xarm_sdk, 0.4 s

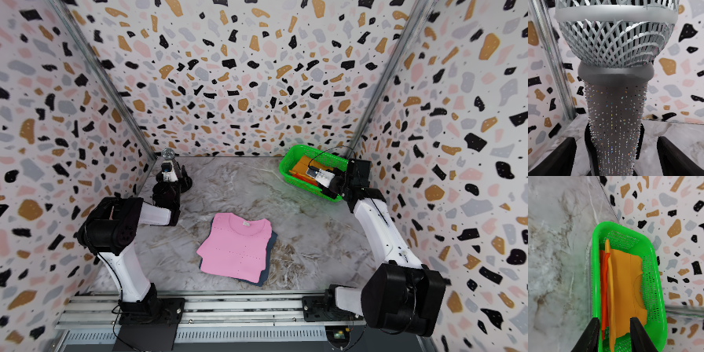R 403 -299 234, 76 28 -59, 64 -46 61, 25. L 509 328 174, 97 22 6, 23 -97 -7, 74. Camera -56 -59 798, 64 -2 -77, -1 -100 1
right.set_servo_cartesian([402.5, -298.5, 233.6, 133.7, -31.8, 83.4])
right.set_gripper_position(229)
left.set_servo_cartesian([508.7, 327.6, 173.8, -51.7, -84.6, -115.2])
left.set_gripper_position(679)

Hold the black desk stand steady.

right.set_servo_cartesian([402.7, -298.7, 233.6, 133.7, -31.8, 83.4])
right.set_gripper_position(240)
left.set_servo_cartesian([510.5, 326.3, 170.6, -60.1, -83.9, -107.5])
left.set_gripper_position(686)
